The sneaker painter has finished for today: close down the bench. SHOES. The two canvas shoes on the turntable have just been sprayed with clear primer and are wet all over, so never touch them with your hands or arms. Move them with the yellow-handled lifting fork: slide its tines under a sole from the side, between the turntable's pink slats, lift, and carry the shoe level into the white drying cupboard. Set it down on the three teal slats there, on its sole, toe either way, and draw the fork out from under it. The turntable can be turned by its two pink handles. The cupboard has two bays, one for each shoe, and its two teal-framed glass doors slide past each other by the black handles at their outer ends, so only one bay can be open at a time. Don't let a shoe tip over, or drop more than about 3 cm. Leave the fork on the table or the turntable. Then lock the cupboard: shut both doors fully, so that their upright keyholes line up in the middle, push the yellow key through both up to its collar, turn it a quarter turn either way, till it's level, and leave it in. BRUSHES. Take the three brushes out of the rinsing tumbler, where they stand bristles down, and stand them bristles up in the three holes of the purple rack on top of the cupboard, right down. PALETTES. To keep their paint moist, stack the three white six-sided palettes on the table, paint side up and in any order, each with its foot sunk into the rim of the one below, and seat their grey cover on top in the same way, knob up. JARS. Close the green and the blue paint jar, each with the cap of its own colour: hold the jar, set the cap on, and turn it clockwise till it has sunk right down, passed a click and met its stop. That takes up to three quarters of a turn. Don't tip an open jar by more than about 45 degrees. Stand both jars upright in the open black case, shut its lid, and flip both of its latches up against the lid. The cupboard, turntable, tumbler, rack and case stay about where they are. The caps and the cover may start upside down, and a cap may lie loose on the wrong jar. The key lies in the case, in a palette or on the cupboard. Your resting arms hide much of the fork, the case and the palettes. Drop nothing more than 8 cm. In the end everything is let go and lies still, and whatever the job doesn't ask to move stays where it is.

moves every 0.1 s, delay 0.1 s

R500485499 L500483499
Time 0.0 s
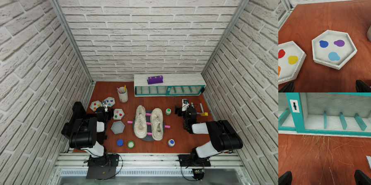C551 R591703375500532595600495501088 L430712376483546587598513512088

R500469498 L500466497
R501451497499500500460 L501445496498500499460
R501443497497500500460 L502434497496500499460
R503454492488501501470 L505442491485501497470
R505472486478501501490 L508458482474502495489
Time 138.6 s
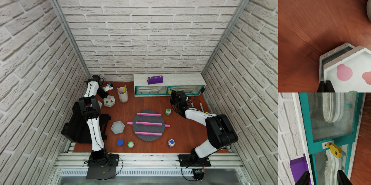C551 R568685394503538593495593463038 L425712401514597522573505432003

L496494504500503498497
L497494500500502497497
L497493498500501497497
L497492498
L498492499
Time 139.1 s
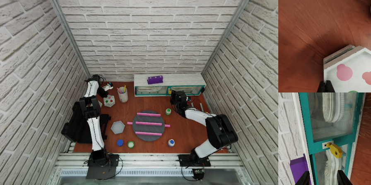C551 R568685394503538593495593463038 L424712403515597521572504431003

L498492499
L498493500
L499496499
hold
hold
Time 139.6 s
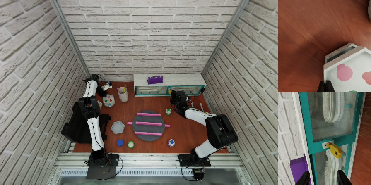C551 R568685394503538593495593463038 L424710403517596522572504430003

hold
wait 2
L500505500
L500510499
L501510498
L500510499
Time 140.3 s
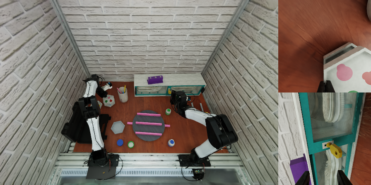C551 R568685394503538593495593463038 L424712402518596521572502430003

L499507502
L499508503
L499509502
L499506502
L499503503
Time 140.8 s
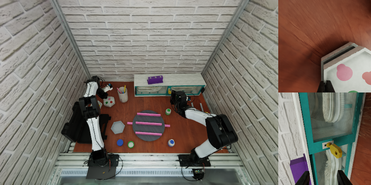C551 R568685394503538593495593463038 L424715401518596520572501430003

L499501503
L500500502
hold
hold
hold
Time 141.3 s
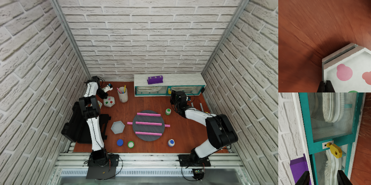C551 R568685394503538593495593463038 L424716402518596521572502430003

hold
hold
hold
L500499500
L500501500
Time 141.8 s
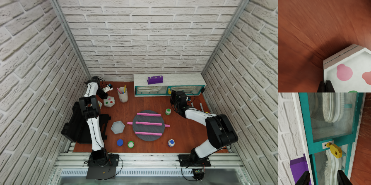C551 R568685394503538593495593463038 L424716402518596521572502430003

L500503500
L500504500
L500504500
L500504500
L500504500
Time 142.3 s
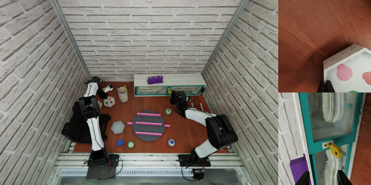C551 R568685394503538593495593463038 L424717402518596522572503430003

L500504500
L500504500
L500503500
L500504500
L499503500
L500503500
L499503500
L500503500
L499503500
L500503500
L499503500499500500514
L499503500499500500514
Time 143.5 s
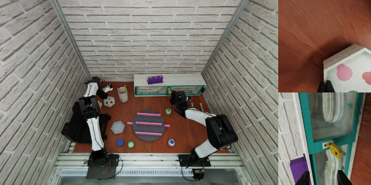C551 R568685394503538593495593463038 L424717402517596522572503430004

L499503500499500500511
hold
hold
hold
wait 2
L499487497
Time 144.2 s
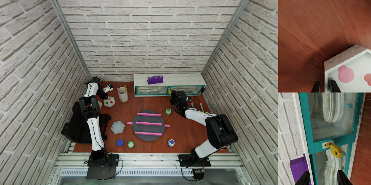C551 R568685394503538593495593463038 L424717402517596522572503430016

L497474495
L495467493500501500508
L493463492501502501508
L488472482499506503500
L484476473498509505500
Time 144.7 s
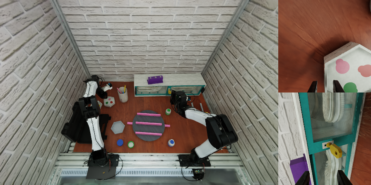C551 R568685394503538593495593463038 L423713401518596520571502429023

L479479464497514508500
L476479458497517510500
L480476467500515509500
L480476469501516510500
L481479471501516510500
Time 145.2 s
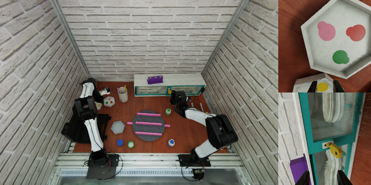C551 R568685394503538593495593463038 L416713388513599509559499419023

L481481471501516510500
L484481482503511508500
L485480487504510507500
L487481489504509506500
L488481487503508506500
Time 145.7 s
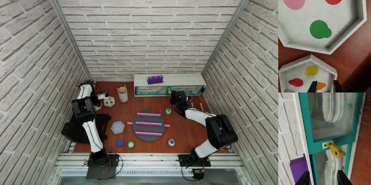C551 R568685394503538593495593463038 L411713379507600503546499411023

L488481488503507506500
L489480490504506505500
L490481491504505505500
L491481491504505504500
L491481491504505504500
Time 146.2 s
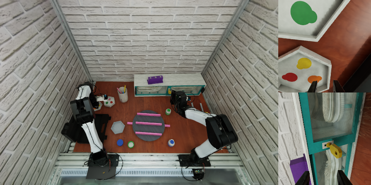C551 R568685394503538593495593463038 L407713375504600500539499408023

L492481492504504504500
L494481495504503504500
L496481497505502503500
L497481499505501503500
L497481498505500502500
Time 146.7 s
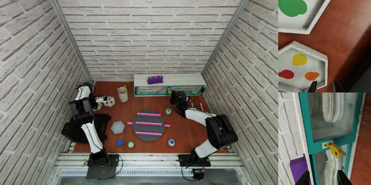C551 R568685394503538593495593463038 L406713373502600500535499406023

L497481499505500502500
L497481499505500502500
L497482499504500502500
L498488499
L499496499
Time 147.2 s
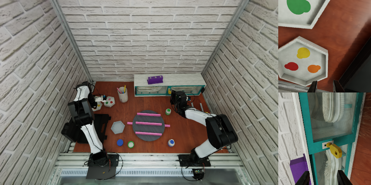C551 R568685394503538593495593463038 L405709373500600504535504406023

L500502498
L501503498
L501503498
L501503499
L501503499
L501502499
L501502499
L500502499
L501502499
L501502499
L501513498
L502523497
L502530499
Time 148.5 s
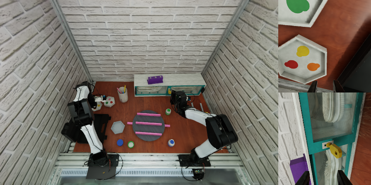C551 R568685394503538593495593463038 L405710372500600503535503406023

L499529505
L498524510504500501500
L497522510504500501500
L498515509503500501500
L498509508
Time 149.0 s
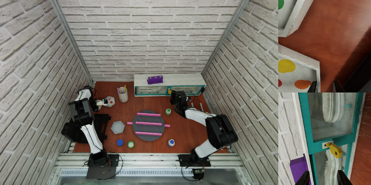C551 R568685394503538593495593463038 L406719370501600502535501406023

L498505508
L499505506
L499505505
L499504504
L500503503501500500476
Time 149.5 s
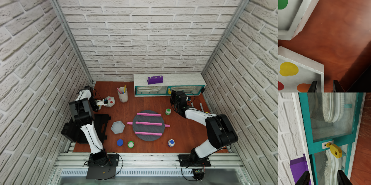C551 R568685394503538593495593463038 L406720371500600503535503406023

L500501502500500500476
L501500501500500500492
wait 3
L500487500
L500473500
L502463501500504500497
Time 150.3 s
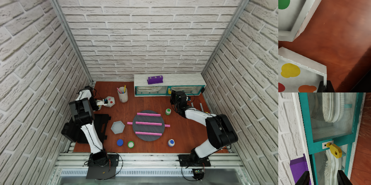C551 R568685394503538593495593463038 L405720372500600503535503406003

L505456502501507500497
L512459502501514500497
L519461502501519500497
L529468506502525500497
L534473510502528500497
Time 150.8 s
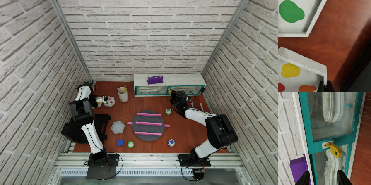C551 R568685394503538593495593463038 L407711374500600503524503403003

L534479511502527500497
L529483512502524501497
L523488509501520501497
L514492505500514500497
L510495503500511500497
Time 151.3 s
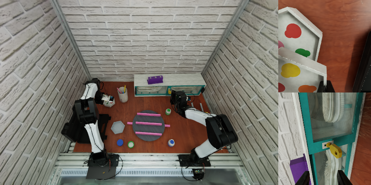C551 R568685394503538593495593463038 L419707380501600505494505400003

L510495503500510501497
L511495504500510501497
L510494504500509501497
L510494504500509500497
L509494503500508500497
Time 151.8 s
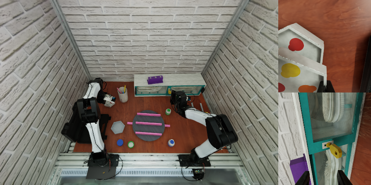C551 R568685394503538593495593463038 L423708381501600504484504401003

L508494503500508501497
L508494503500507501497
L506494502500506500497
L503493500500504500497
L500493499
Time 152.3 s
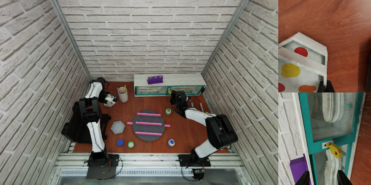C551 R568685394503538593495593463038 L425708383501600503477503403003

L500492499
L500492499
L501492499
L501494499
L500495499
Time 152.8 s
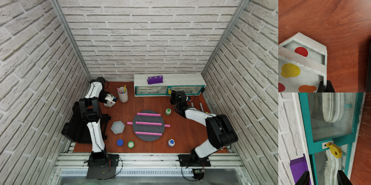C551 R568685394503538593495593463038 L425708383501600503475503403003

L500496500
L500496501
L500497501
hold
hold
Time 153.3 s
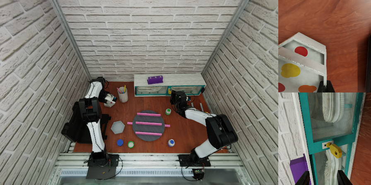C551 R568685394503538593495593463038 L425707383501600503474503403003

hold
L501504500
L502508499500501499497
L501511499
L501514499
L501514501
L501513502
L501511502
L501509501
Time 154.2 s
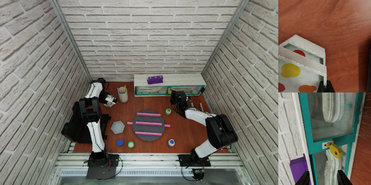C551 R568685394503538593495593463038 L426710382501600503474503404003

L502508500
L502507500
L502507499
L501507499
L501506500
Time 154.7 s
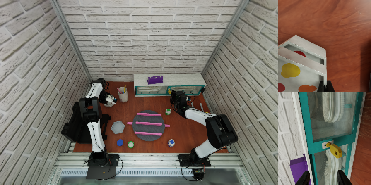C551 R568685394503538593495593463038 L426711383501600503474503404003

L501503501
L501502501
L501502500
L501504499
L501505499
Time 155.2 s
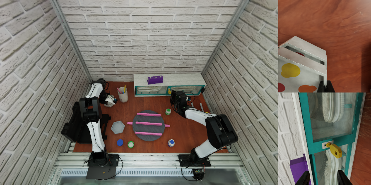C551 R568685394503538593495593463038 L426711383501600503474504404003

L501506499
L500506500
L500505501
L500503501
L500503501
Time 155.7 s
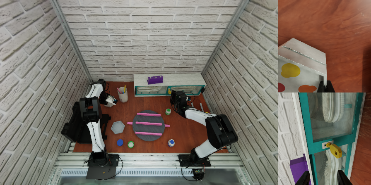C551 R568685394503538593495593463038 L426713383501600503474504404003

L500502500
L500503499
L500503499
L500503499
L500502500
L500502500
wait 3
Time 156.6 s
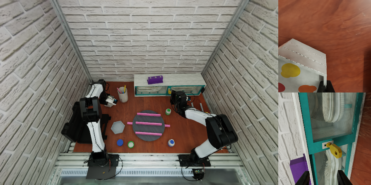C551 R568685394503538593495593463038 L426714383502600503474503404003

hold
R490502489497496498530 L500500500500500500514
R479504478494491495530 L500500500500500500514
R479504477493491494516 L500500500500500500511
R478502472492490492500
R477502469491489491500
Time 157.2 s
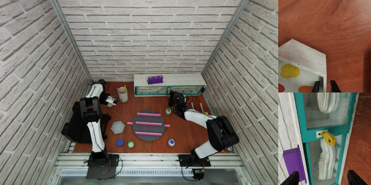C551 R562686390497541591500591459068 L426714383502600503474503404016

R477505468490489490500
R476508465489488489500 L500489500
R478511464488488488500 L500478500
R481511466488489489500 L500472500
R480509466488489489500 L499472498
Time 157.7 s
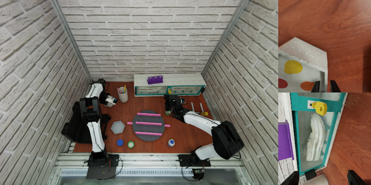C551 R550688378487551585517586451068 L426711384502600504474504404016

R479507466488489488500 L498476493498499500500
R480503469490490489500 L498479492497499500500
R479499469491490489500 L490480491498496500500
R480499469491490489500 L481481490498494500500
R482499471492491489500 L477485489498493500500
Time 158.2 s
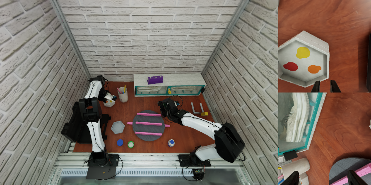C551 R539692364480564574535575444068 L425704384502600504474504403016

R482500470491490489500 L470483489499491500500
R482503468490490488500 L468481489499491500500
R484504470491491488500 L470481489499491500500
R483508469490490487500 L474483490499492500500
R484511468489490486500 L480488490498494500500
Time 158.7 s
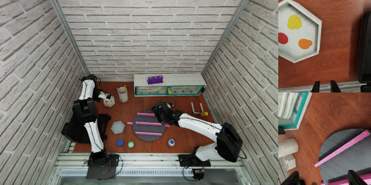C551 R528692352475573563551566445068 L413698381501600504485505401016

R485510471490491487500 L485491491498495500500
R484510469490491487500 L490494493498496500500
R483510468489490487500 L494497494498497500500
R484509470489491488500 L497498495
R483510468489491488500 L497498496
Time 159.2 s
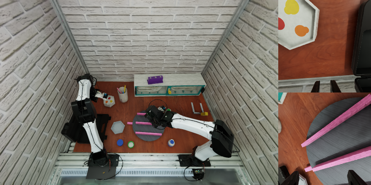C551 R518695340476583551567552448068 L409696380501600504489504401016

R483511466488490488500 L497498496
R484510467489490488500 L497498496
R483511466488490488500 L497498497
R484510465488490487500 L498498498
R485510467488490488500 L498499499
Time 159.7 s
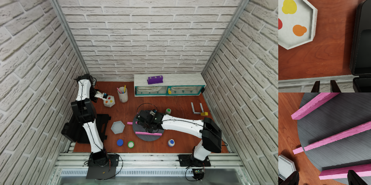C551 R507698328478590538580539454068 L409696379501600503490503401016

R485511465488490487500
R486512464487489486500
R487510466488489487500
R488511464488488486500
R490511465488488486500
